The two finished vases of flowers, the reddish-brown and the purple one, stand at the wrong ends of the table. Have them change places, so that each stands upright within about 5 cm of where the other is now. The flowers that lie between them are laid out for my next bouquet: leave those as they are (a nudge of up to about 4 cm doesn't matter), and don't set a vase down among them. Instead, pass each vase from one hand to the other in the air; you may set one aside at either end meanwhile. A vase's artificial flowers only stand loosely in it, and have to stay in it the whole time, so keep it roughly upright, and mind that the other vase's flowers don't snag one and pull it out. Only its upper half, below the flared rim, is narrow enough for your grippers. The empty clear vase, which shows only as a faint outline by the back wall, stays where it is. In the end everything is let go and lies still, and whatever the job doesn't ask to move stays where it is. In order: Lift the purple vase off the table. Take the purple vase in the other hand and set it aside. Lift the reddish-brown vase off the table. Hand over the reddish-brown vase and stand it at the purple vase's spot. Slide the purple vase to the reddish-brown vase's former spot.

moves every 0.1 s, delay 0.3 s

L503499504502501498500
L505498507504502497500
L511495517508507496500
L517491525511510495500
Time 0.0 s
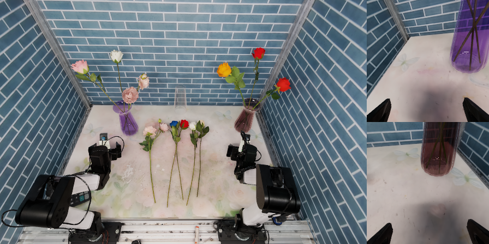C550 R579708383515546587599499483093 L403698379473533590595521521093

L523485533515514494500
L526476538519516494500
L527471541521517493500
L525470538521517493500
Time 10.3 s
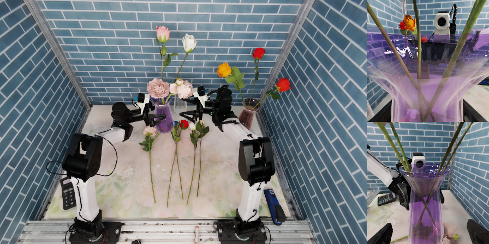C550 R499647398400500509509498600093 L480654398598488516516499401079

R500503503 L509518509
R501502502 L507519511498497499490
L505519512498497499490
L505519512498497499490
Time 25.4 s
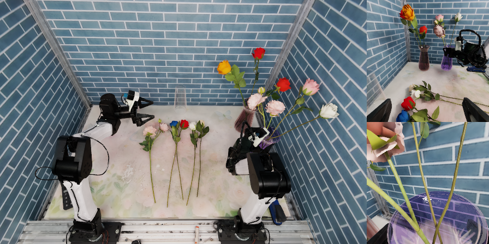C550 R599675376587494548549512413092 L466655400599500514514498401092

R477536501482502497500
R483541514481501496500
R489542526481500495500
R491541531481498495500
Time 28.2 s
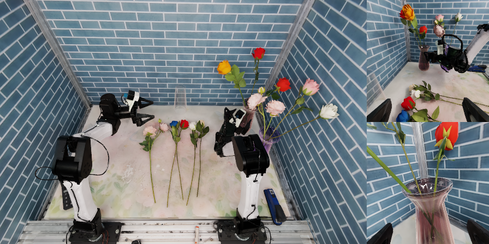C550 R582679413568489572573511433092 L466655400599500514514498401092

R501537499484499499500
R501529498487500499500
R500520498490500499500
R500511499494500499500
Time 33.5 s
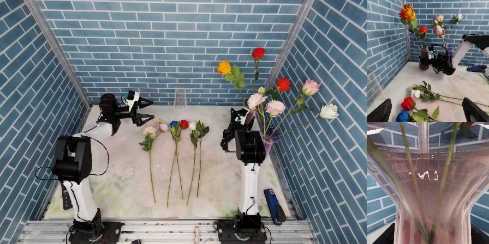C550 R596692428564488576576498435080 L466655400599500514514498401092

R459438502508480501490
R453432501512480502490
R462433500515485502490
R472433499518489502490
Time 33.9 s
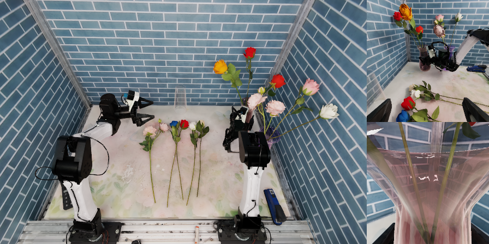C550 R592691428554499584584491446080 L466655400599500514514498401092

R470429498520489503490
R478428497521493503490
R484429496521495503490
R489429496522497503490
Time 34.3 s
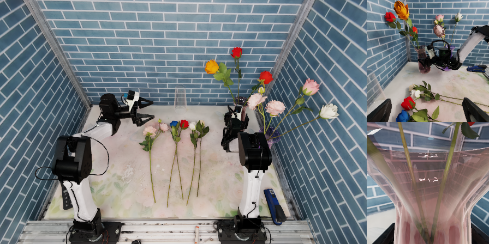C550 R582691429542504591590489458080 L466655400599500514514498401092

R491429496522497502490
R492428495522498502490
R492429495522498502490
R480425495522494503490
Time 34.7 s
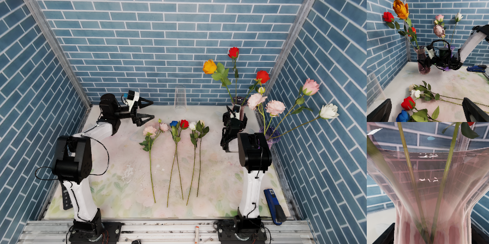C550 R580691429540505591591490460080 L466655400599500514514498401092

R482430496521495502490
R473437495519491502490
R466449495515488502490
R461457493513484502490
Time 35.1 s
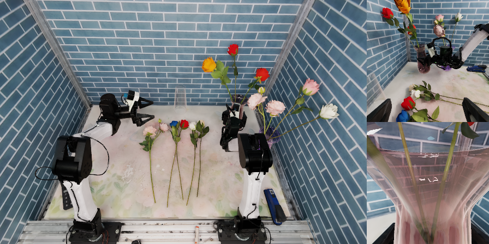C550 R575681429536499593593494464080 L466655400599500514514498401092

R456457492512481502490
R454455490512479503490
R454454489512477503490
R454453487512476503490
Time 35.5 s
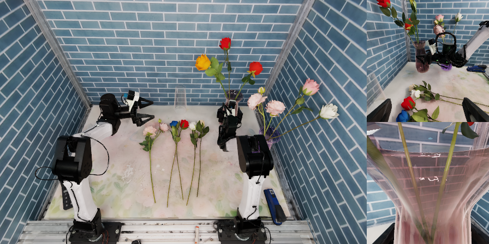C550 R565678428523498597597495477080 L466655400599500514514498401092

R454454487512475503490
R454456485511473503490
R453458484511472503490
R453459482510471503490
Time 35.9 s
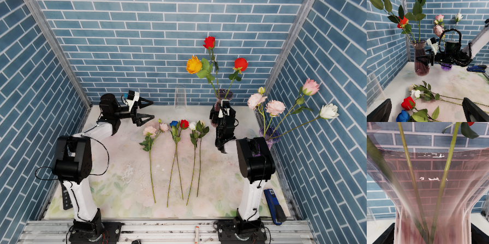C550 R551674426500498600600498500080 L466655400599500514514498401092

R453459481511471503490
R453460480511471504490
R454460479511471504490
R454461479511470504490
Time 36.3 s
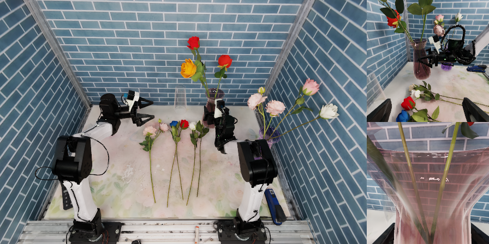C550 R536671422470498595595501530080 L466655400599500514514498401092

R454460480511470504490
R453458481512470504490
R453457483513471504490
R453461484513471504490
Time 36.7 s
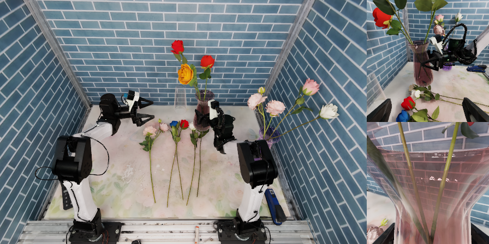C550 R524671417447499585585505553080 L466655400599500514514498401092

R453471485511471504490
R454483486509471503490
R454492487507471503490
R455495486506472503490
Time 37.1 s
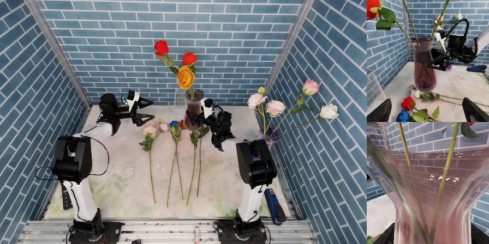C550 R508663411423493563563505578080 L466655400599500514514498401092

R458493487507473503490
R470489490508481503490
R475488492508484503490
R480490494508486503490
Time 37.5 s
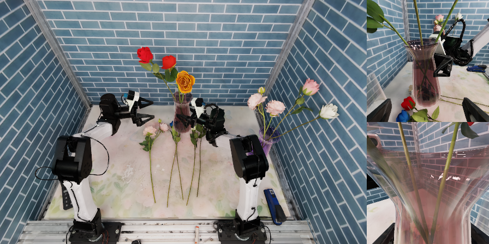C550 R495665407409492541541507591080 L466655400599500514514498401092

R481492498507487503490
R483496499506489503490
R487498500504493503490
R489499501504495502490
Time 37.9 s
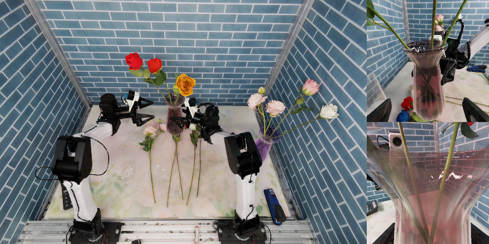C550 R487664404403490524524505597080 L466655400599500514514498401092

R491498503504496502490
R491497505504497502490
R491498506504497503490
R491500505503497502490
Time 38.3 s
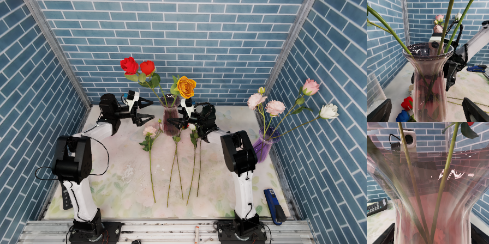C550 R483664402402489514514505599080 L466655400599500514514498401092

R491501505503498502490
R494501506
R497499508502501502490
R499499510502502502490
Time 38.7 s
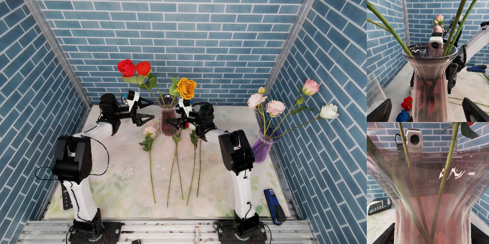C550 R481664401401489508508503600080 L466655400599500514514498401092

R500499511502503502490
R500500511502504502490
R500500512502504502490
R500500511501504502490
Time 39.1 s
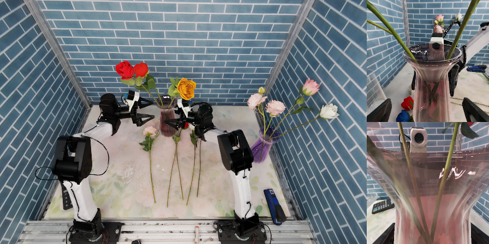C550 R480664400401489505505503600080 L466655400599500514514498401092

R501499509501504502490
R501498506500503502490
R501497504
R500498502
